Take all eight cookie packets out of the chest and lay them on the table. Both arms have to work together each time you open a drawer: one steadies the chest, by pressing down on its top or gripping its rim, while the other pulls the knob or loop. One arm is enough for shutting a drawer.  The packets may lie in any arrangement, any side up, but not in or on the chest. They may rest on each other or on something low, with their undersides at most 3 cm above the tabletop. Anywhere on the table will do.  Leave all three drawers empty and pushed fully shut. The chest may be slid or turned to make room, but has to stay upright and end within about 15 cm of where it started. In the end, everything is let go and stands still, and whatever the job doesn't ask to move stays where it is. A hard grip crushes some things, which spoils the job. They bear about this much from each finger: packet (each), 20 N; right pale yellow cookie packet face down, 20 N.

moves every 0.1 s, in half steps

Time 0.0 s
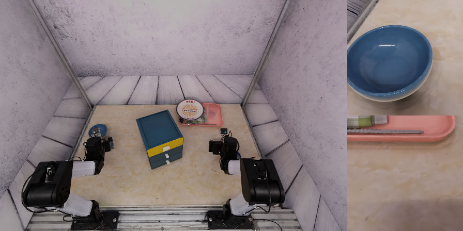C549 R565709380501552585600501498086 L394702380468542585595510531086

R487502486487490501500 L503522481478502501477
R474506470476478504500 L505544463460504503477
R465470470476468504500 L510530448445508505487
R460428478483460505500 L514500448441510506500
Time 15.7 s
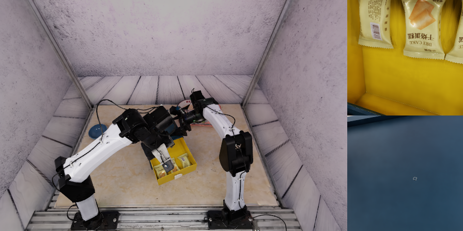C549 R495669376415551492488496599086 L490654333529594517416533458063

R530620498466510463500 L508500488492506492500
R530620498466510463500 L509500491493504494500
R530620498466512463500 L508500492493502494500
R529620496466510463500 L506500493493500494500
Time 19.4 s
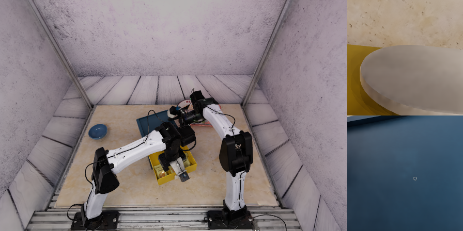C549 R495669376415551492488496599086 L499686330504600495412501452055

R530620498466510463500 L498498501500500500495
R529620496466510463500 L499496503502500499495
R530618498468512462500 L499498503502500499495
R530620498468510462500 L499498503502500499495
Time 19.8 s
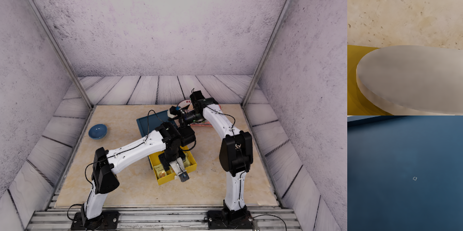C549 R495669376415551492488496599086 L499686330504600495412501452048

R530620498466512463500 L499498503500500500495
R530620498466512463500 L499498503500500500495
R530620498466512463500 L499498503502500499495
R529620496466510463500 L499498503500500500495
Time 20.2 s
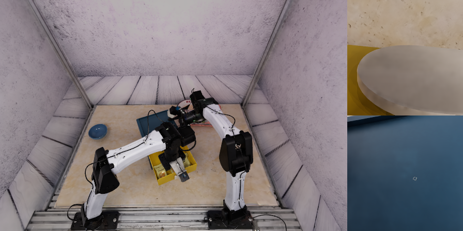C549 R495669376415551492488496599086 L499686330504600495412501452041

R530620498466510463500 L498498501500500500495
R530620498468510462500 L498498501500500500495
R530620498466512463500
R530618498466512463500
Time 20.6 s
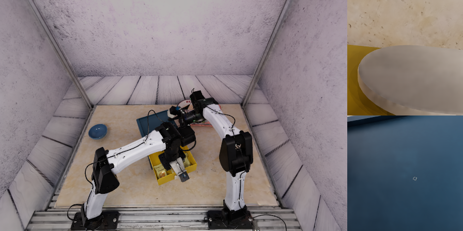C549 R495669376415551492488496599086 L499686330504600495412501452038

R530620498466510463500
R530620498466510463500 L498476501505500496500
R529620496466510463500 L499456503507500490500
R530620498466512463500 L501406506515500474500
R529620496466510463500 L506356508525500458500
R530620498466510463500 L470338511527498453500
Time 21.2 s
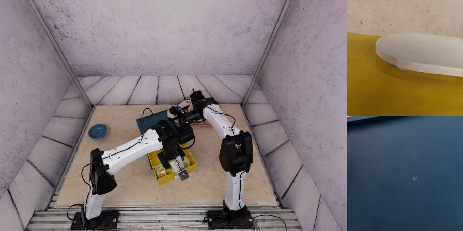C549 R495669376415551492488496599086 L499678330512599499413510452038

R530620498466512463500 L433340516526496456500
R529618496466510463500 L380394520516492471500
R529620496466510463500 L352448522505490487500
R530620498466510463500 L343486517497492499500
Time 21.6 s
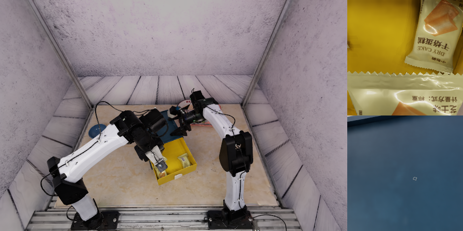C549 R495669376415551492488496599086 L478662333523597507419523447038

R530618498468510462500 L347492515497494499500
R529618496468510462500 L350488518501496497500
R530620498466510463500 L352484522504496494500
R530620498466512463500 L361484546508490494500
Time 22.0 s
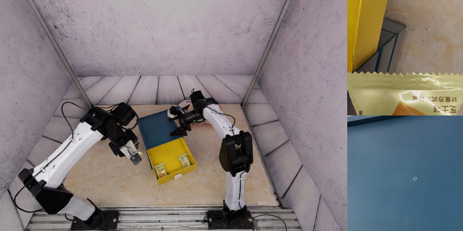C549 R495669376415551492488496599086 L452662339520598509425521437038

R530620498466510463500 L371490570510484498500
R530620498466510463500 L399504603508478503500
R530620498466512463500 L423514628505474507500
R529620496466510463500 L443540648501476506500
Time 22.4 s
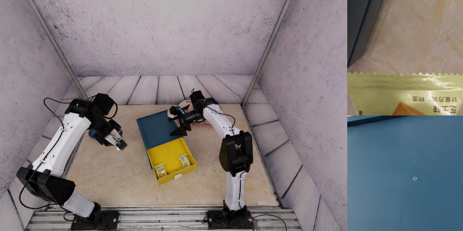C549 R495669376415551492488496599086 L435663351517598511435519427038

R530620498466510463500 L445562653499478507500
R530620498468510462500 L443582643504480505500
R530620498466510463500 L445590633509482505500
R530618498466512463500 L453596621509486505500
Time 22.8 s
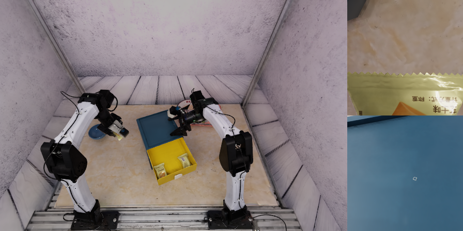C549 R495669376415551492488496599086 L425680375512599507445513417038

R529620496466510463500 L458604617506488504500
R529620496466510463500 L466612616501484506500
R530620498466510463500 L471608618501482506500
R530620498466512463500 L478602619501480508500
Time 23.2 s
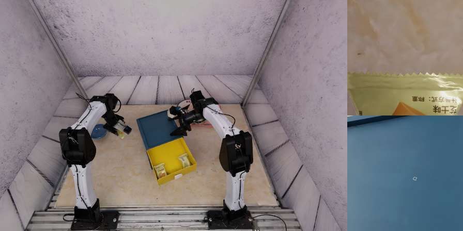C549 R495669376415551492488496599086 L420700391509600502451507413038

R530620498468510462500 L481598615501478506500
R529620496466510463500 L485594590498482505500
R530620498466512463500 L487592560493486505500
R530620498466510463500 L489572525491492504500
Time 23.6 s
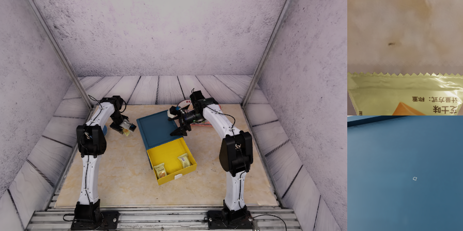C549 R495669376415551492488496599086 L420718404507600500457503410037

R530620498466510463500 L490552513493494503500
R530620498466512463500 L492530506496496502500
R529620496466510463500 L492518508
R530620498466510463500 L492508506
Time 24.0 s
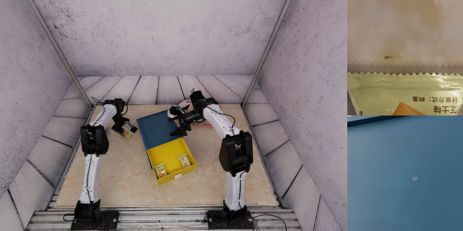C549 R495669376415551492488496599086 L419723405507600497457500410037

R530620498466510463500 L492506508
R530618498468512462500 L492506506
R530620498466510463500 L492506506
R530620498466510463500 L492506506
R530620498466510463500 L492506506
R529620496466510463500 L493506505
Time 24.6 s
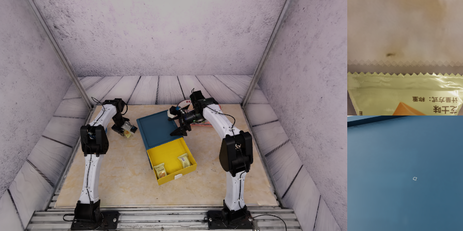C549 R495669376415551492488496599086 L419723405506600498458501409037

R530620498468510462500 L495506504
R530618498468510462500 L497504503
R530620498466512463500
R530620498466512463500
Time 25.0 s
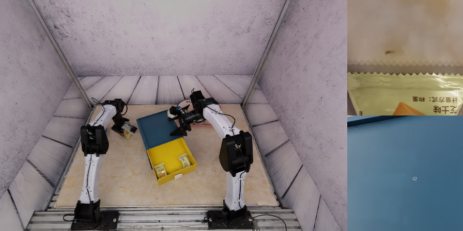C549 R495669376415551492488496599086 L418724405506600497459500409037

R529620496466510463500
R530620498466510463500 L501496502
R530620498466510463500 L501496502
R530618498466510463500
R530620498466512463500
R529620496466510463500
R530620498466510463500
R530620498466510463500
R529618496466510463500
R530620498466512463500 L500492500500500500526
R530620498466510463500 L500488500500500500526
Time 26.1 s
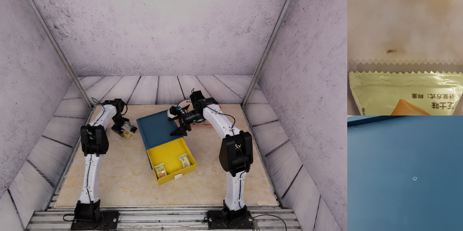C549 R495669376415551492488496599086 L418724406506600498459501409055

R530620498466510463500 L502466504506500499515
R530620498468510462500 L501448502510502498500
R530620498466510463500 L504408474514506496500
R530618498466512463500 L508366453517512495500
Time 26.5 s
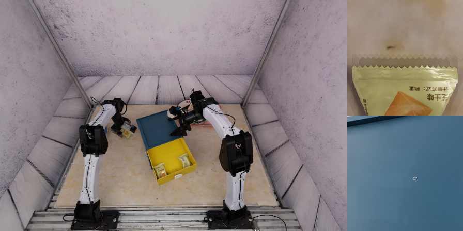C549 R495669376415551492488496599086 L418721404506600499458501409062

R530620498466510463500 L510336419518518492500
R530620498466510463500 L514330404517524490500
R530618498466510463500 L521350379509522491500
R529620496466510463500 L525370369503520492500
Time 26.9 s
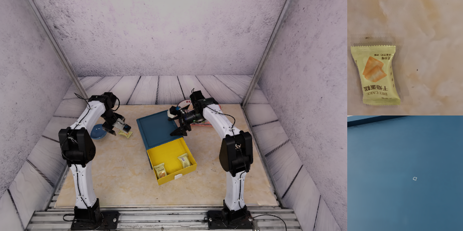C549 R495669376415551492488496599086 L418695390508599507452510413062

R530620498468510462500 L536384364498518495500
R530620498466512463500 L546384362497520493500
R530620498466512463500 L560382369500524491500
R530620498466510463500 L564382373502526490500
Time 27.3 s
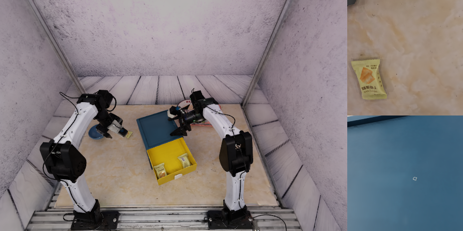C549 R495669376415551492488496599086 L424676372510599510445514418062

R530620498466510463500 L568396372508530488500
R529620496466510463500 L572406372511532486500
R529620496466510463500 L580430364512536484500
R530618498468510462500 L587452359510540483500
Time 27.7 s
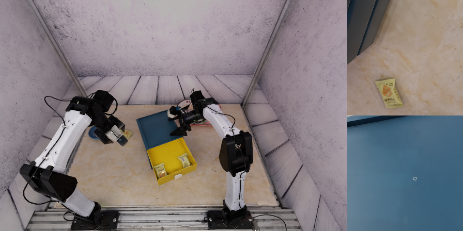C549 R495669376415551492488496599086 L436661354517597516433524430062

R530620498466510463500 L611478385504538485500
R530620498466512463500 L633490420501532488500
R530620498466510463500 L652500457500522489500
R530620498466510463500 L658504481500514491500
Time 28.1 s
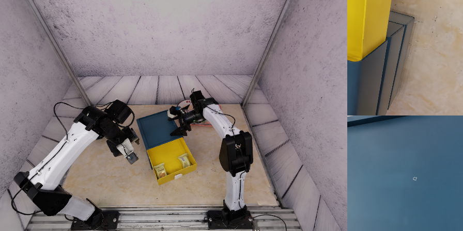C549 R495669376415551492488496599086 L457660339524596512420527446062

R530620498466510463500 L658500496503508492500
R530620498466510463500 L656498497504508494500
R530620498466510463500 L651496495504506494500
R530618498468510462500 L643498492505508496500
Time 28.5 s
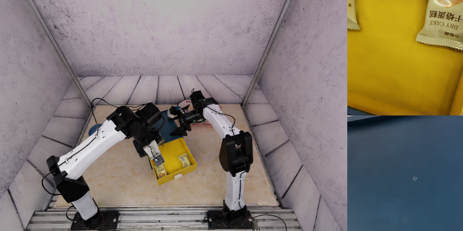C549 R495669376415551492488496599086 L483660338527596510416529453062

R530620498466510463500 L621500492503506497500
R530620498466510463500 L597500492501506497500
R530620498468510462500 L567498494501504497500
R530620498466512463500 L553496496503502497500
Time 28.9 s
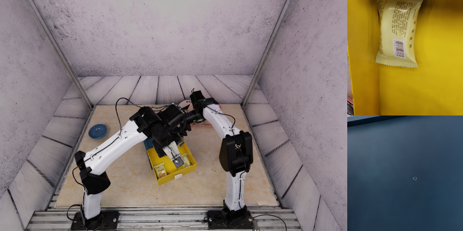C549 R495669376415551492488496599086 L501660338530595511415532458062

R529618496466510463500 L529498496
R530620498466510463500 L514500496
R530620498468510462500 L505502491
R530620498466510463500 L504502494
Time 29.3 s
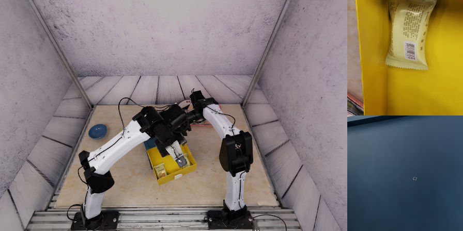C549 R495669376415551492488496599086 L503660338531594512415533458062

R530618498466510463500 L504502494
R530618498466510463500 L505502496
R530620498468510462500 L505502496
R530620498468510462500
R530620498466510463500
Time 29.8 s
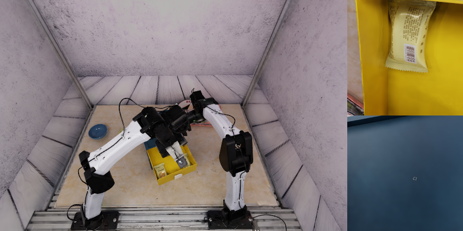C549 R495669376415551492488496599086 L503660338531594511415533458062

R530620498466510463500
R530618498466510463500
R529620496466510463500 L513518494497504503460
R530618498468510462500 L525536487494506507460
R530620498466512463500 L539562479490510513470
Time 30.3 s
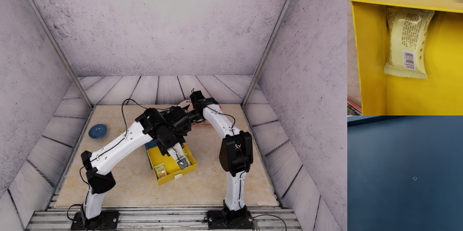C549 R495669376415551492488496599086 L505663336529595510414530459021

R530620498466512463500 L548580475490510517491
R530620498466510463500 L541582484490508517495
R530620498466510463500 L531574495491504515500
R530618498468510462500 L520556506494500511500
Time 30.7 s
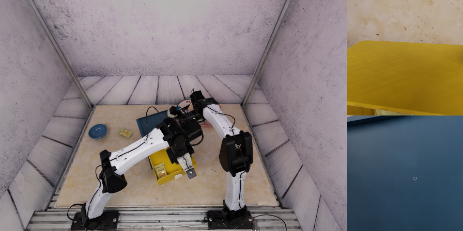C549 R495669376415551492488496599086 L511678332518598502409517462015

R529618496466510463500 L513546510495500509500
R530620498466512463500 L508532508496500506500
R530620498468512462500 L502522505
R530620498466510463500 L499518503498500505500
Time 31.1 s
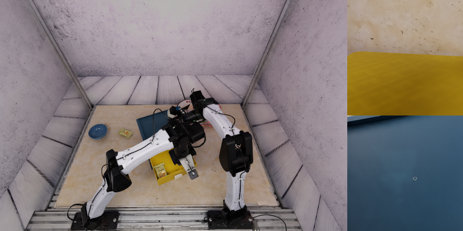C549 R495669376415551492488496599086 L512682333515599501409514462015

R530620498466510463500 L496522502496500506500
R530620498466510463500 L483522496493500510500
R530618498468510462500 L470520491492498512500
R530620498468510462500 L459520485491498515500
R529618496466510463500 L451516482491498515500
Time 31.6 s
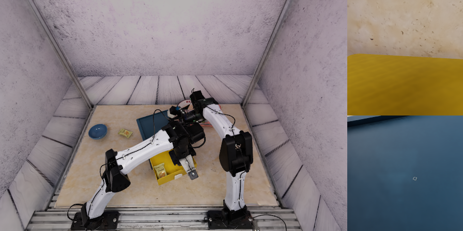C549 R495669376415551492488496599086 L512683333515599501409514462015

R530620498466512463500 L440512478488498518500
R530620498466510463500 L432508475487498521500
R530620498466510463500 L437488482491496515500
R530620498466510463500 L442466488496494506500
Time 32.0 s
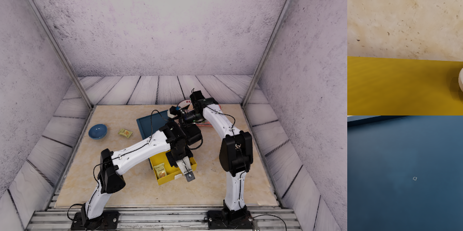C549 R495669376415551492488496599086 L508684331512599499408511461015

R530620498466512463500 L447444514501488497500
R530620498466510463500 L454420540508482488500
R529620496466510463500 L464416547512482482500
R530620498466510463500 L472420541512484482500
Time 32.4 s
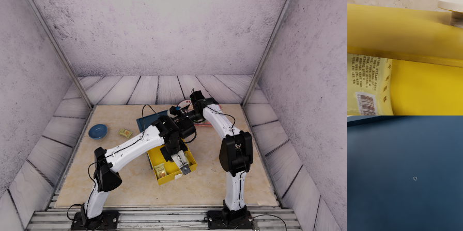C549 R495669376415551492488496599086 L502678337514599502412513454015

R530620498466510463500 L480440520508492488500
R529620496466510463500 L488454507505496491500
R529620496466510463500 L489466500504498494500
R530620498466512463500 L487472499
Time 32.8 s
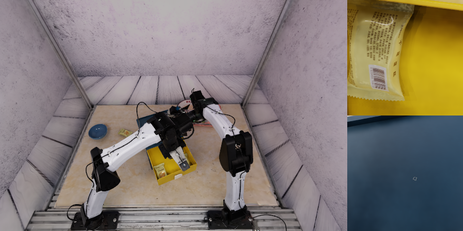C549 R495669376415551492488496599086 L502675338517598504414517453015

R530620498466512463500 L487472499
R530620498466510463500 L487472499
R530620498466510463500 L487474499
R530620498466510463500 L489480500
R530620498466510463500 L494490501
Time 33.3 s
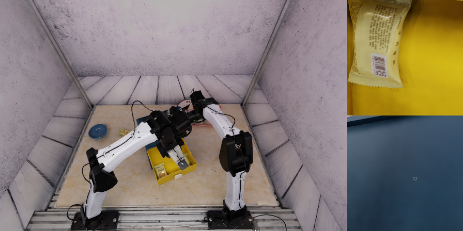C549 R495669376415551492488496599086 L500671338519598505414520452015

R530620498466510463500
R529620496466510463500
R529620496466510463500 L503504501
R530620498466512463500
R530620498466512463500
R530620498466510463500 L503502501
R530620498466510463500 L503502501
R529620496466510463500
R530618498468510462500 L502504499
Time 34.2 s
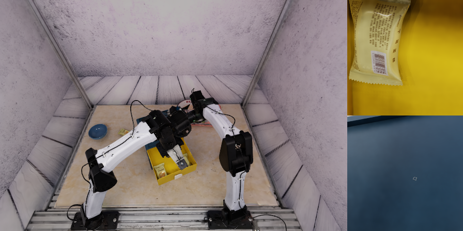C549 R495669376415551492488496599086 L500671338520598506414520452015

R529620496466510463500 L502504499
R530620498466510463500 L502504499
R530620498466510463500 L502504499
R530620498466512463500 L502504499
R530618498466510463500 L502504499
R530620498466510463500 L502504499
R530620498466510463500 L502504499
R530620498466510463500 L520504491499506498500
R530620498466510463500 L539502480500512496500
R529620496466512463500 L559514474501518497500
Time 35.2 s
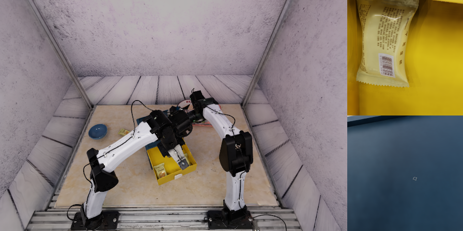C549 R495669376415551492488496599086 L503670338521598506414521454015

R530618498468510462500 L572526464499522498500
R530620498466510463500 L555550476496518506500
R530620498466512463500 L535566489492510512500
R530620498466512463500 L515562500492504512500
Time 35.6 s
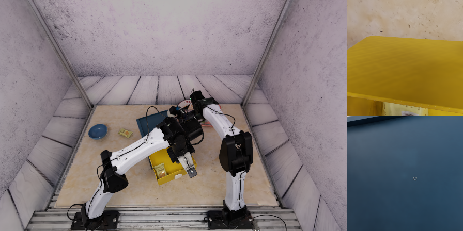C549 R495669376415551492488496599086 L512678334518598503410518461015

R530620498466510463500 L509552505493502510500
R530620498466510463500 L505534502494502507500
R529620496466510463500 L504530500496502506500
R530618498466512463500 L497526499494502507500
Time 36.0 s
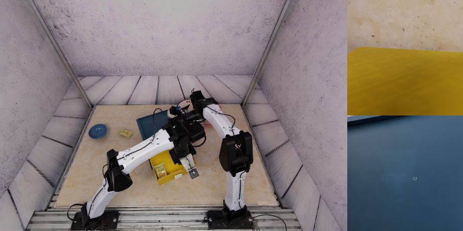C549 R495669376415551492488496599086 L512682334514599501409514461015

R530618498466512463500 L492522497494502507500
R530620498466510463500 L481520491492502508500
R530620498466510463500 L469520485491500510500
R530618498466510463500 L459516481490500513500
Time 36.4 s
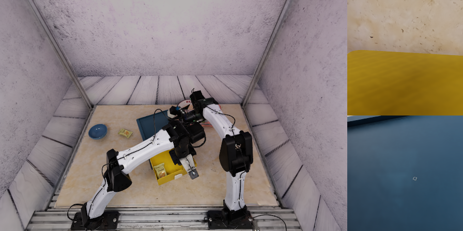C549 R495669376415551492488496599086 L512683334514599501409514461015

R529620496466510463500 L446514476489500516500
R530620498466510463500 L441510476489500516500
R530620498466510463500 L439504475489500516500
R529620496466510463500 L447486484493498510500
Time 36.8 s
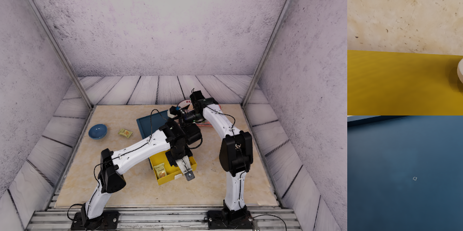C549 R495669376415551492488496599086 L507683332512599500409511460015

R529620496466510463500 L455466492496496502500
R530620498466510463500 L458446514502490495500
R530620498466510463500 L461428535507484486500
R530618498466510463500 L469426538510484483500
